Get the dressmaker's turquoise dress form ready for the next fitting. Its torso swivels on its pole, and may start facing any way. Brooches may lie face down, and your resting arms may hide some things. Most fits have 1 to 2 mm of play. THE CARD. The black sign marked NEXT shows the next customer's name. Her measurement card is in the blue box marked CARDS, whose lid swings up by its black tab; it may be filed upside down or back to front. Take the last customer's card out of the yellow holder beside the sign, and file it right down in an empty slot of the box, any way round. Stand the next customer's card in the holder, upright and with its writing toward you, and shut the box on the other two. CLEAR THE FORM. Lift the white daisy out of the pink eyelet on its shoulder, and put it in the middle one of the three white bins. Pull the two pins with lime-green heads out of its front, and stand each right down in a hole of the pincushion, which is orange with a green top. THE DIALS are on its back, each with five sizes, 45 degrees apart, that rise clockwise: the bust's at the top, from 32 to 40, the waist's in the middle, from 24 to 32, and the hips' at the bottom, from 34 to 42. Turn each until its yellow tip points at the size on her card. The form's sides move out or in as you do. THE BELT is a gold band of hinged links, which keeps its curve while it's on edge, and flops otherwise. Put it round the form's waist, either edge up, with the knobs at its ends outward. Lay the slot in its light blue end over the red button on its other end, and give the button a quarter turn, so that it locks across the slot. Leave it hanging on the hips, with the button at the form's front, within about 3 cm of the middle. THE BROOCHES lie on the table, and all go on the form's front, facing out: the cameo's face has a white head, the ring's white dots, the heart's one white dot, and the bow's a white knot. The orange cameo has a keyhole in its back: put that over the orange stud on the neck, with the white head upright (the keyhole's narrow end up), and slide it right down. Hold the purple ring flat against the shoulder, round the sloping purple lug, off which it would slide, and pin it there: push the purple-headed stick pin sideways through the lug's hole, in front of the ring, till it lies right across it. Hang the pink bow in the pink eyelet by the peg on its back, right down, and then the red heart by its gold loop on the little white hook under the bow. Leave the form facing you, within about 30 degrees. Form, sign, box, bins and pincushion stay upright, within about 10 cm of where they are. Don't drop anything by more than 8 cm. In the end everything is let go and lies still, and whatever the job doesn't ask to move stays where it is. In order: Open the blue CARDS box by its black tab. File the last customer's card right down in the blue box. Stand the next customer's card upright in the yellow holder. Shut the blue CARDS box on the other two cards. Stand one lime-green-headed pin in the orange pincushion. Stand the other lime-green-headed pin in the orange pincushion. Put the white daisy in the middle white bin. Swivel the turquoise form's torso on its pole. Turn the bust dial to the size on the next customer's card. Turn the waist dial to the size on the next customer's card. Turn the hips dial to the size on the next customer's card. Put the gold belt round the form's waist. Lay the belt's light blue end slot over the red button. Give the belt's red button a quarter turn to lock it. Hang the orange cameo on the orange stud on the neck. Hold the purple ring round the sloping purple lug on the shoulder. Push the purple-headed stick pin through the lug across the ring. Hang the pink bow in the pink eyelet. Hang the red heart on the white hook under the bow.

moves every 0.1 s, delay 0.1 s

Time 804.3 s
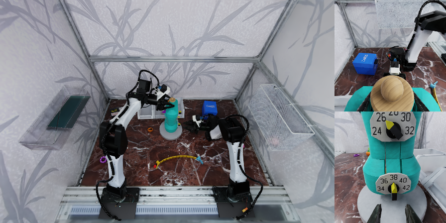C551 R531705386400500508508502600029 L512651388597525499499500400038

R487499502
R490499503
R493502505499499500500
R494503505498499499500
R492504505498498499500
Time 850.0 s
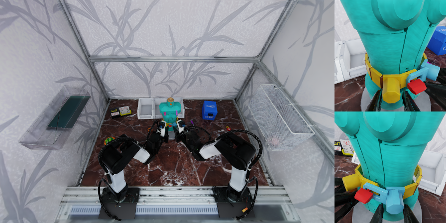C551 R517697376451521584586500551024 L499695375536519591593500463024

R503483487503499503500 L496487487503499499500
R502481490504500504500 L495488490503499498500
R503484492503500504500 L494491491
R504487490503500503500 L494493490
R503485491504500503500 L496491491
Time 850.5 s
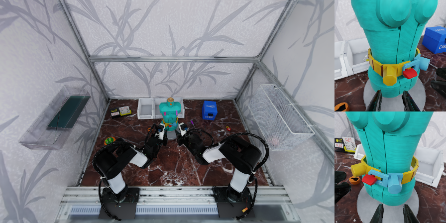C551 R519696371450521584586500551024 L498693370536518592593501463024

R502484492504500503500 L496491491
R502484492504500503500 L496492491
R502483493504500503500 L495493492
R501484495504500503500 L496494494
R499486497503500503500 L497494497
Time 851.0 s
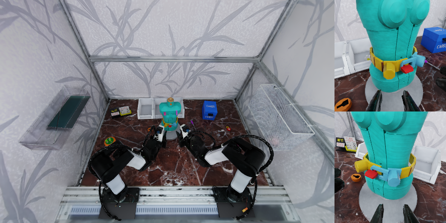C551 R520695369450520584586500551024 L497692367536517592593501463024

R499487498503500503500 L499494499
R498488498503500503500 L499494499
R499488499503500503500 L499495499
R498488499503500503500 L499494499
R499489499503500503500 L499496499
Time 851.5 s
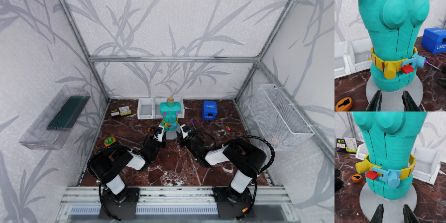C551 R520694368450519585586500551024 L497691367536516592593500464024

R499492499502500502500 L499498499
R500496500
hold
hold
hold
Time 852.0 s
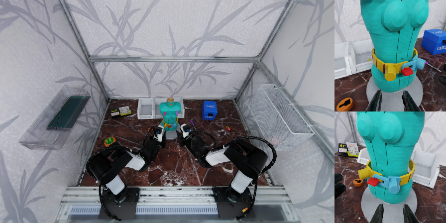C551 R520691368450516585586501551024 L496691366536516592593500464024

R496501500504501488504 L478494496493501503500
R493502499509503476500 L456488492486501506500
R489502499512504465500 L439485487479503509500
R489502502514505459500 L438497483473505512500
R493504504515507456500 L444522478464509517500
R496507504515508454500 L448531475459512519500
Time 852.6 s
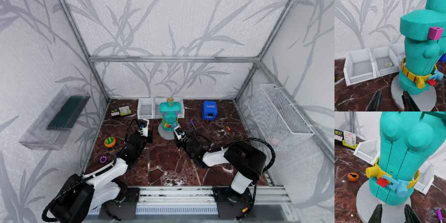C551 R515689366457518589582467546027 L472674365530524593595500469024

R496512503514509452500 L449529470458513517500
R495516504513509450500 L450522466459514514500
R496516504513509450500 L473521468468514509500
R496514503514509450500 L496521472477514504500
R496512503514509451500 L512524477484513501500
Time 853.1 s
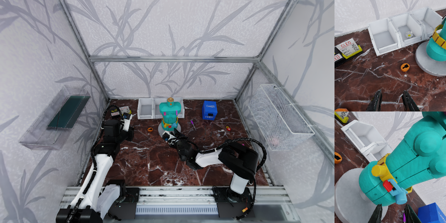C551 R511690366474518595555422530027 L451675360526558577594504466024

R495510503514509452500 L510516485489509499500
R494506503515508453500 L507508492494506499500
R493503503516508454500 L506504495496505499500
R495502502512506466500 L504501497498503499500
R498501502507505479500 L502497499
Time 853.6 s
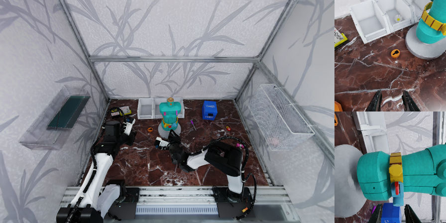C551 R508693366488510599508401511027 L453680356532565569591500459024

R500499503504503489500 L501496501
R499500503502502494500 L500496502
R498503503501501495500 L500498501
R497505503500501496500
R497506502499500497500
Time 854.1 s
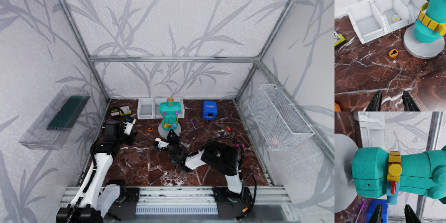C551 R509692366491507599501400507027 L454679356532565569591500458024

R498506501
R500504500
R500504500
R500504500
R500503500
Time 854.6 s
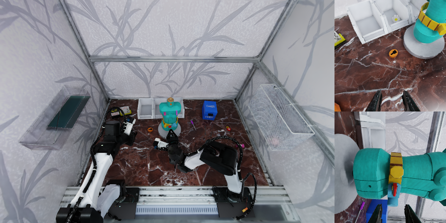C551 R508692366491508599499400508027 L454679356532565569591500458024

R500502500 L499499501
hold
hold
hold
hold
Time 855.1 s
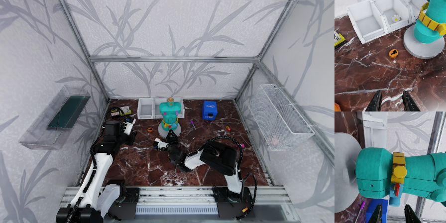C551 R508693366492508599498400508027 L453679356532565569591500458024

hold
R500499508498501503500
R501499514497501504500
R500498513497501504500
R500497513496500504500
R498497511496500504500
R497495511496499505500
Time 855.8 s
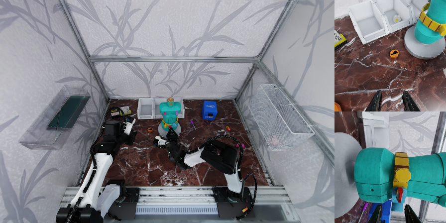C551 R508695371493513599501401513027 L453679356532564570591500458024

R498492508497499505500
R499492507498499504500
R499489507498500505500
R499486510498500506500
R499484511498500506500
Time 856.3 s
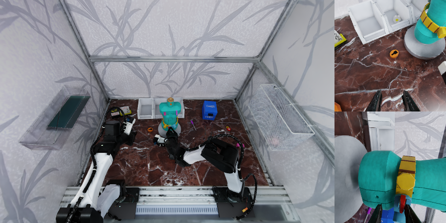C551 R508696374492518598503402518027 L453679356532564570591500458024

R500485508499500505500
R500484504500500505500
R501485503501500504500
R501485503501500503500
R501485503502500503500
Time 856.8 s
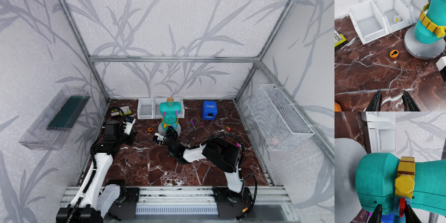C551 R507696375492520598505402520027 L453679356532564570591500458024

R501485503502500503500
R501486502502500503500
R500489501
R499494500
R499498500
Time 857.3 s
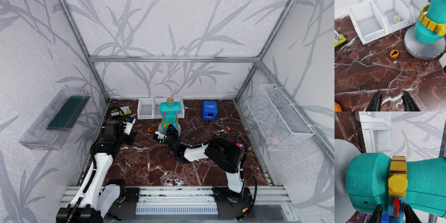C551 R508693376491518598508402519027 L453679356532564570591500458024

hold
hold
R500500499500500500478
R500500499500500500478
R500500499500500500491
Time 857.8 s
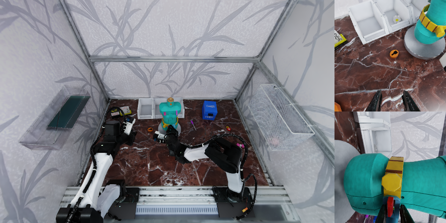C551 R508692376492518598508402519014 L453679356532564570591500458024

R499502499500500500493
R499502500500500500493
R499502500500500500493
R500502500498502516490
R500502500497505531490
R500502500496507544490
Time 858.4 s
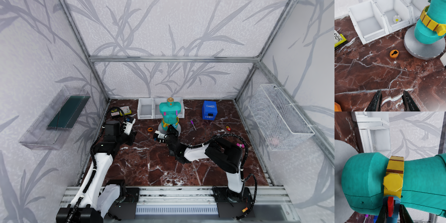C551 R508692376492517598516403518013 L453679356532564570591500458024

R499503499495507551490
R498506499494507555490
R498506499494508562490
R498506499493509568491
R498506499493510572489
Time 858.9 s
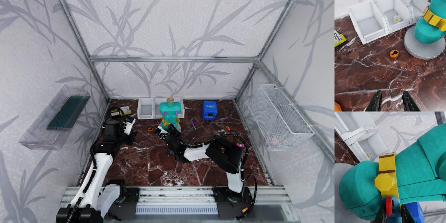C551 R508691376493517598558421518019 L453679356532564570591500458024

R499506499493510575487
R499507499493511578485
R500508499493511579484
R501507500493511569500
R502507500495507547500
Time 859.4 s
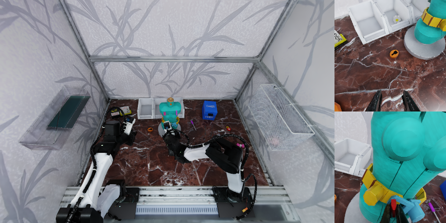C551 R507690376491517598599490511005 L453679356532564570591500458024

R502507500497505528500
R502507500498503513507
R503507500498502506500
R503507500
R503507500
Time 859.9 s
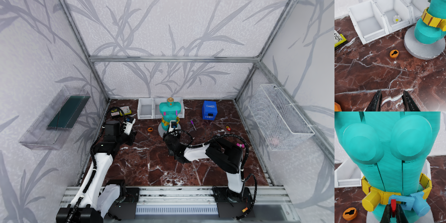C551 R507690376490517598599514507005 L453679356532564570591500458024

R503507500
R503506500
R503506500
R503506500
R503506500
R503506500
R502505499
R502505500
R502505500
R502505500
R502505500
R502504500
R501504500
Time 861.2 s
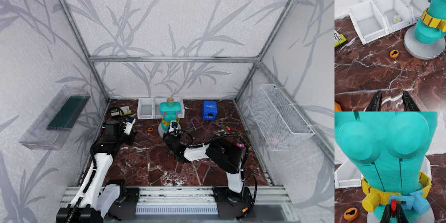C551 R507691376491517598598516507005 L453679356532564570591500458024

R501503500
R501503500
R501503500
R501503500
R501503500
R501502500
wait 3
R501501500500500499514 L500500500500500500539
R500501500500500500511 L500500500500500500539
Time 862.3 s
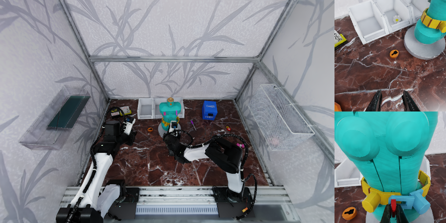C551 R507693376492518598599514506010 L453679356532564570591500458042

R499497500501500501506 L500500500500500500521
R495488499503499504500
R494486499503499505500
R495487500503499505500
R495485491503499505500 L505507508493497501500
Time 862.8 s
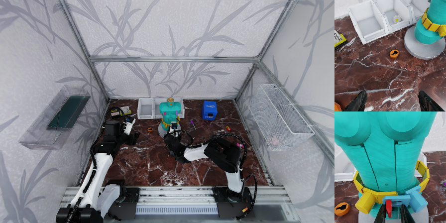C551 R509695376493520598599510505017 L453679356532564570591500458063

R495485482503499505500 L510513516487493501500
R497485474502499504500 L512518523482489502500
R499484471502499504500 L508522525479485503500
R501484481502500505500 L505524522478482503500
R502487491501501504500 L504522522479481504500
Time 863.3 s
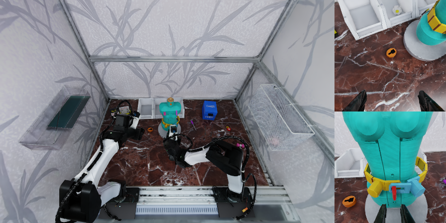C551 R507693368491518598599511507017 L460684365526577558594495466063

R502491497501501504500 L504524520478481504500
R501492498500500504500 L503526518476481504500
R501492498500500503500 L503527517476482504500
R501492497500500503500 L504527515475482505500
R500494498 L505528512474483505500
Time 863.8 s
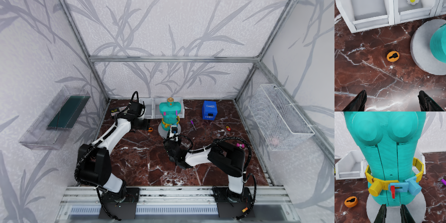C551 R508691368492518598599513506017 L465691377514590541599491486063

R500497498 L505529510474483506500
R499501498 L504530507473483506500
R499502498 L503531505472483506500
R499501499 L502531502472484506500
L501530497474486506500
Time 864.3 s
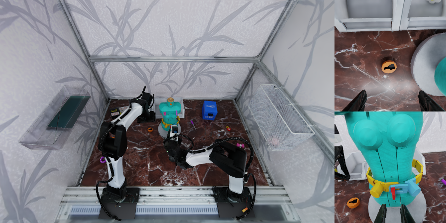C551 R508691367491518598599514506017 L470698389508597522600491504063

L500528491476488506500
L498526484480492505500
L496524480485495504500
L495523479487497504500
L495522482490498503500
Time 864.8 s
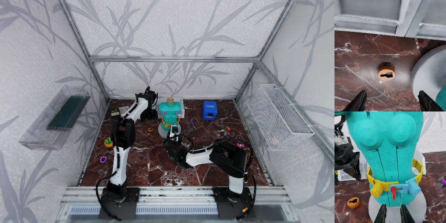C551 R508691367491518598599514506017 L472704392503600508599495516063

L496523484490498503500
L496526484490499503500
L497525486491499503500
L497525486491499503500
L497523487491499503500
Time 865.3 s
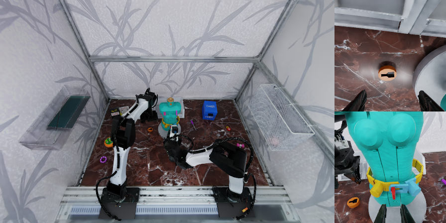C551 R508691367491518598599514506017 L472707391503600506599496516063

L497521487492499503500
L497519487492499503500
L497518486492499503500
L497516486492499503500
L497516486492499503500
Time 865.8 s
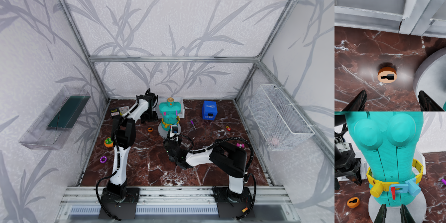C551 R508691367491518598599514506017 L472708391503600506599496517063

L497515488493500502500
L496511490494500502500
L497505493496500501500
L498500496
L498498498
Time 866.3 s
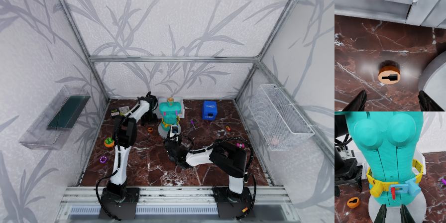C551 R508691367491518598599514506017 L471712388501600500599499517063

L499498499
L500498500
L500498500
hold
L500498501
L501498501
L501498501
L501498501
L500498501
L500498501
L500498501
L501498501
L501498501
hold
L498508501501498500500
L496515501501496501500
L496519501501495500500
L497518503502496500500
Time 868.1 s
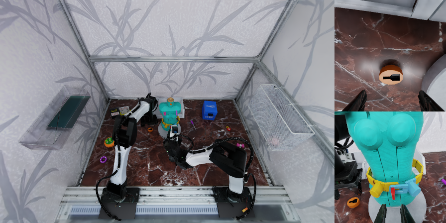C551 R508691367491518598599514506017 L471716386500600497598500518063

L498516506503496500500
L498514506503497500500
L498512506502497500500
L498512505502498500500
L497513504
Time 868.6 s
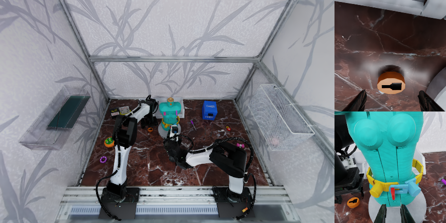C551 R508691367491518598599514506017 L471719387501600499598499520063

L497516503
L497516503
L497515504
L497514502
L496512502
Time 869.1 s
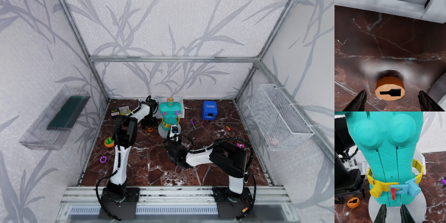C551 R508691367491518598599514506017 L471721388501600501598499519063

L496512501
L496511501
L496511501
L496511500
L496508500
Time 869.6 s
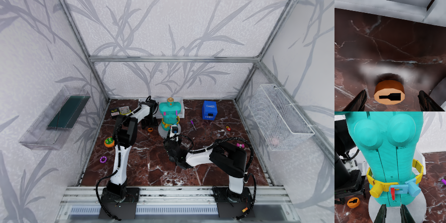C551 R508691367491518598599514506017 L471723388501600500598499520063

L497503500
hold
hold
hold
L500499500500500501467
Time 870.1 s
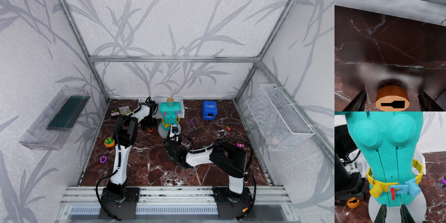C551 R508691367491518598599514506017 L470724388501600500598499521063

L500499500500500501467
L500499500500500500483
L501499500500500500493
L501499500500500500493
L501499500500500500493
L501487500
L501476499
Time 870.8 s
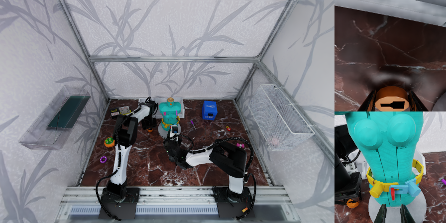C551 R508691367491518598599514506017 L470724388500600500598500522037

L501465500
L501458501
L501465499
L501474498
L501481496
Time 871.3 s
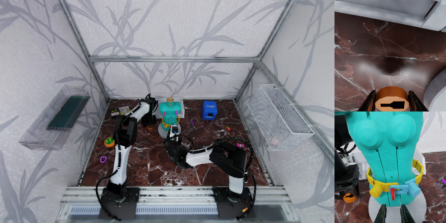C551 R508691367491518598599514506017 L470717388499600498598501522037

L502481499
L502481502503500499490
L502481502504500499490
L503483503504500499490
L502486503503500499504
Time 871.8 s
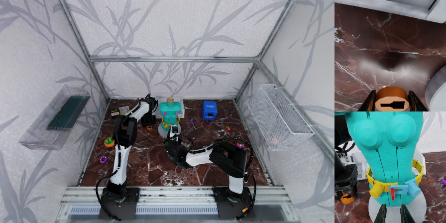C551 R508691367491518598599514506017 L470714387500600499598501522037

L501493502
L500501500500500500490
L500504498
L500504499
L500504499499500500504
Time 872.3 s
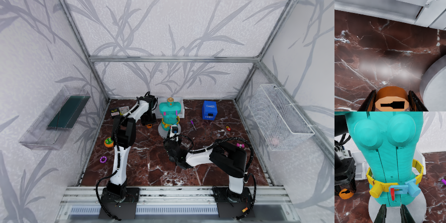C551 R508691367491518598599514506017 L470712388500600501597500522037

L499504499
L500504499499500500490
L500504499
L500504498
L500504499499501500504
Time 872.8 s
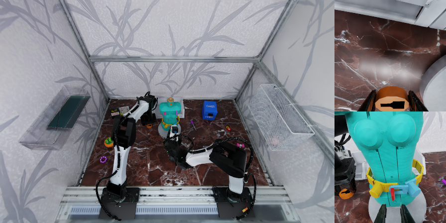C551 R508691367491518598599514506017 L470712388500600500597500522037

L500503499
L501501501500501500490
hold
hold
L500501501500500500504
